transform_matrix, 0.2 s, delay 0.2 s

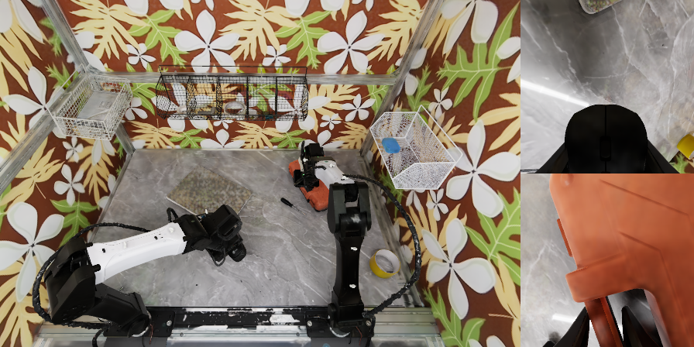R 514 -230 32, 34 20 -92, 5 -98 -19, 30. L 210 28 98, 24 -33 -91, 54 -74 40, 57. Camera -118 -57 882, 63 -1 -78, 0 -100 1
right matrix: 0.939 0.055 0.339 0.514 -0.016 -0.980 0.201 -0.230 0.343 -0.194 -0.919 0.032; gripper: 0.030
left matrix: 0.808 0.539 0.239 0.210 0.589 -0.739 -0.326 0.028 0.001 0.404 -0.915 0.098; gripper: 0.057

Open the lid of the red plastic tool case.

right matrix: 0.917 0.032 0.397 0.520 -0.027 -0.990 0.142 -0.236 0.397 -0.141 -0.907 0.056; gripper: 0.023
left matrix: 0.809 0.538 0.238 0.210 0.588 -0.740 -0.327 0.027 0.001 0.404 -0.915 0.098; gripper: 0.030
